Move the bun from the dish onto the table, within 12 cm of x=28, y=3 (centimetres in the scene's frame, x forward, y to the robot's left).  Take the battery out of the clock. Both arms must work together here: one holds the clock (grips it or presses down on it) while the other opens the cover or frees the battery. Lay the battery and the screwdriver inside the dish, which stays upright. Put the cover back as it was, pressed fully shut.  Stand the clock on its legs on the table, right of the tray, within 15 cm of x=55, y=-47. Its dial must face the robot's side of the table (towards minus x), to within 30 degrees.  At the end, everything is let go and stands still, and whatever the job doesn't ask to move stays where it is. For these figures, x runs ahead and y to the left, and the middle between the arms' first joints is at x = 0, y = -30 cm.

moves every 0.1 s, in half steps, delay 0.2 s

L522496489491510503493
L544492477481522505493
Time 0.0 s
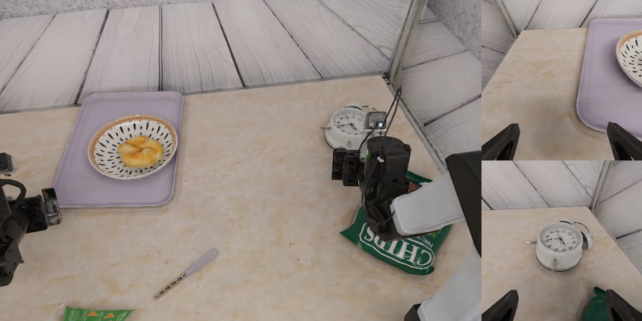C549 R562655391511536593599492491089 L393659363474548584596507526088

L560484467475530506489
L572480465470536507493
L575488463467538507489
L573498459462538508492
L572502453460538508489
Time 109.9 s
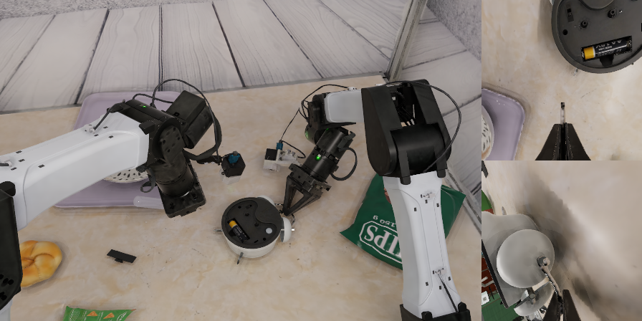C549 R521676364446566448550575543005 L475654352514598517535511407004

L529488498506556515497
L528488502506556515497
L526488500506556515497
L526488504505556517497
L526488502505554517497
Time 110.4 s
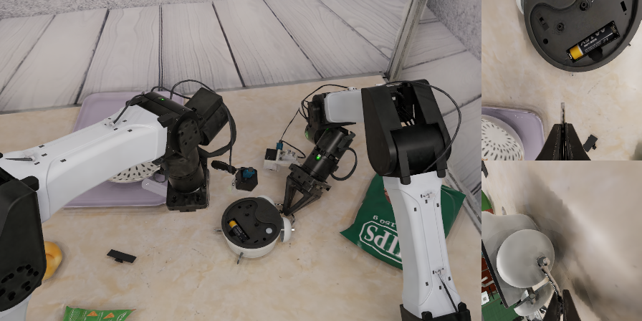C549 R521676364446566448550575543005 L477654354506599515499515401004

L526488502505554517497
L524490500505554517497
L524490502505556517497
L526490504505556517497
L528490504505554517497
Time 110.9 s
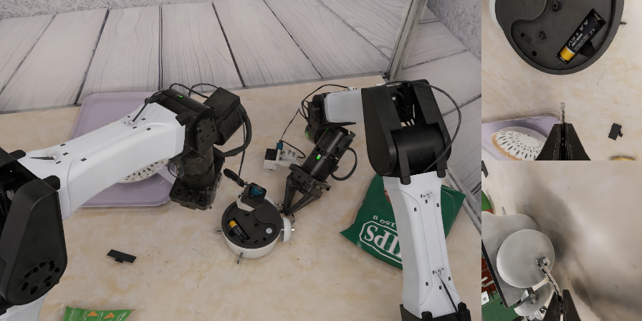C549 R521676364446566448550575543005 L480654356499598518466516407004

L528490502505552517497
L528492500507546517497
L529492498508542515497
L529494498508534515497
L531496499510528514497
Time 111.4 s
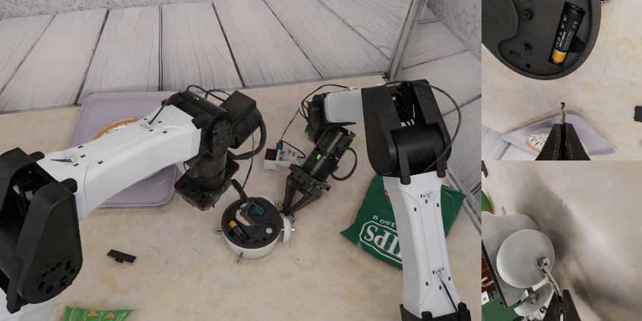C549 R521676364446566448550575543005 L482654357492597523438513423004

L533498499512520514497
L533500497514514512497
L533502497515508510497
L533502497515504508497
L527500498513500506497
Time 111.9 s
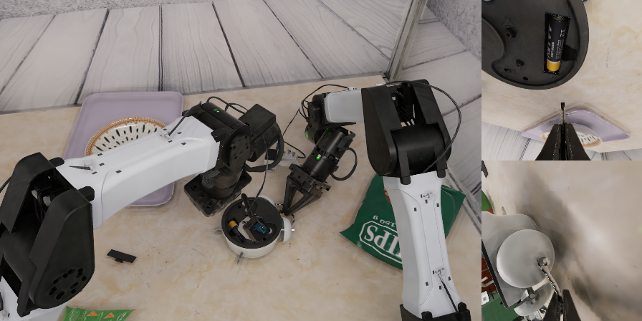C549 R521676364446566448550575543005 L485655357484594530426509433004

L527502498514498504497
L527500498514496504497
L527500498514496504497
L525498498510496500497
L520494499507496497497
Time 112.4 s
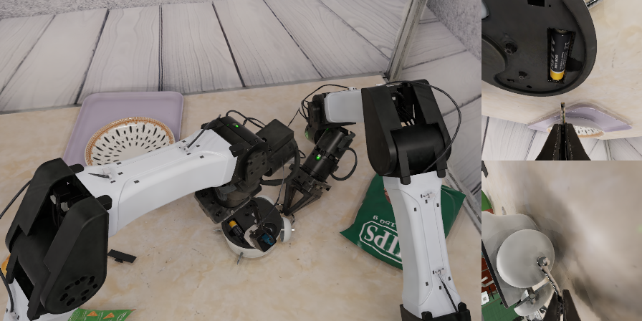C549 R521676364446566448550575543005 L488657356477590537424507436004

L518490501505496493497
L518490501503496492497
L516490499503498492497
L516492499503498492497
L516492499503498492497
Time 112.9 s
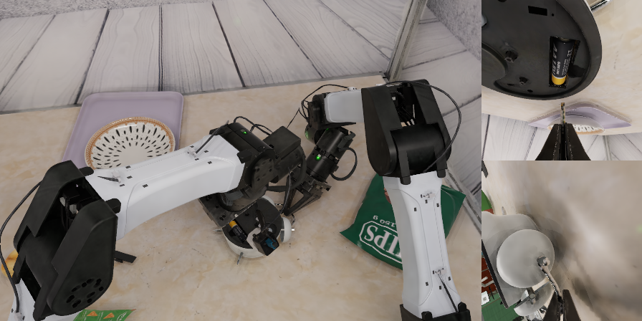C549 R521676364446566448550575543005 L488657356475588539424507435004

L517492497503498494497
L515492496501498494497
L515492496501498494497
L517492495501498494497
L515492494501498494497
L517492495501498494497
L515492494501498494497
L515492494501498494497
L515492494501498494497
L517492495501498494497
L515492494501498494497
L515494496501498494497
L513496496
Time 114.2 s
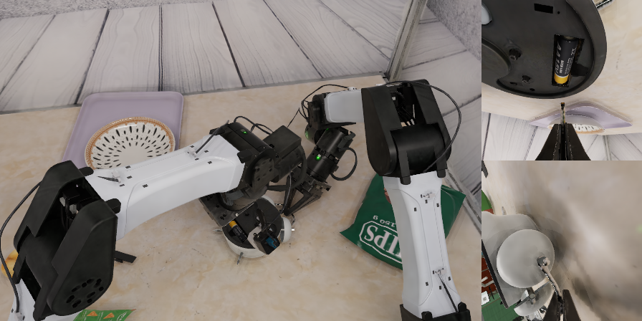C549 R521676364446566448550575543005 L489657357475588540424508435004

L513496496
L513496496
L513496496
L511496496
L507500495
L503502494
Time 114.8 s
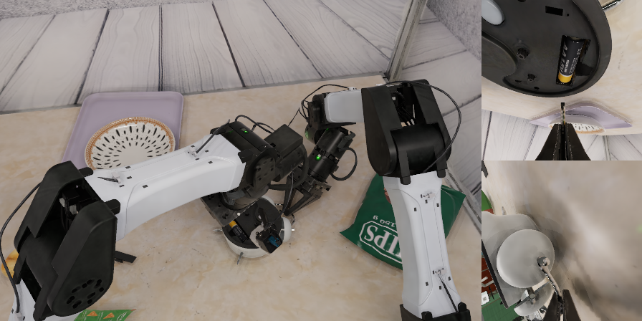C549 R521676364446566448550575543005 L490656357476588541425510435004

L501502496
L501502496
L503504492
L504508490500500502497
L506510489501502504497
L504512486
L500514490503500507497
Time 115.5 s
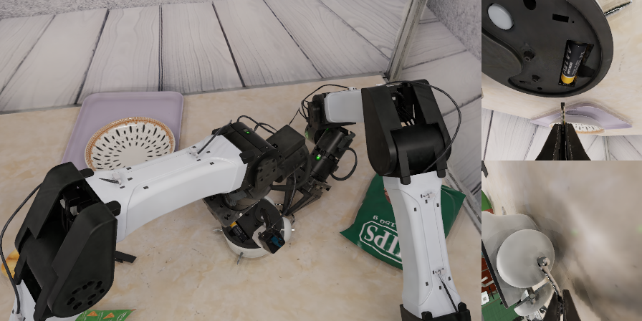C549 R521676364446566448550575543005 L490656356477588541425511435004

L497516491505500507497
L495518495505498507497
L494518497
L494514499
L492516501
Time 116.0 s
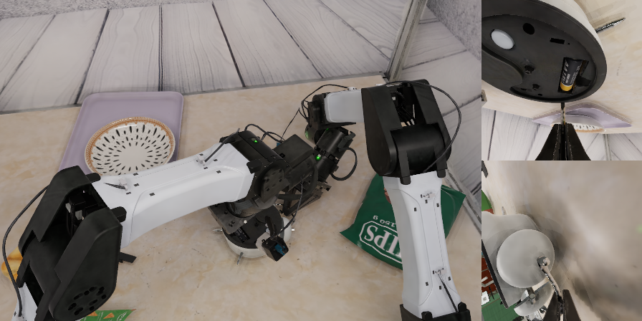C549 R521676364446566448550575543005 L492657354476587543424511436004

L492516499
L494516499
L494514499
L494514499
L494512499
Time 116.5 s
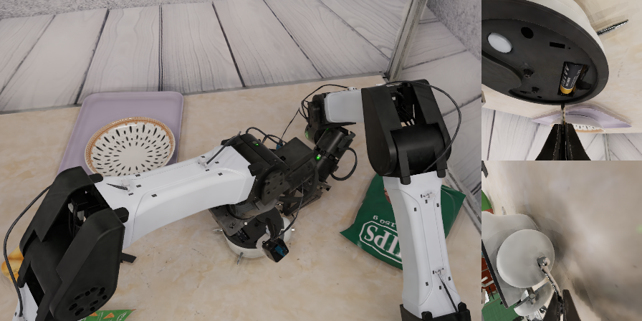C549 R521676364446566448550575543005 L492658354475586544425511435004

L492512499
L492512499
L492512499
L492512499
L492510499
L494508499
L498504500
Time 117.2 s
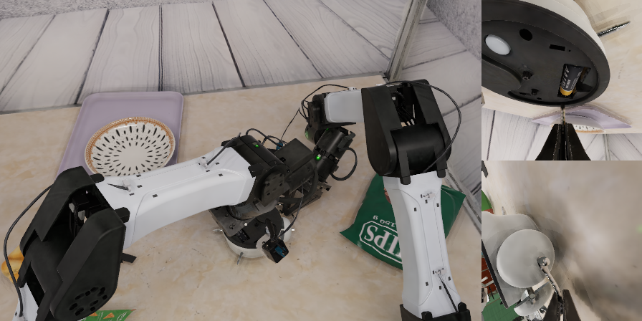C549 R521676364446566448550575543005 L492658354475586544425511435004

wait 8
L498502500
hold
hold
L500500502
L502502502
L500504500
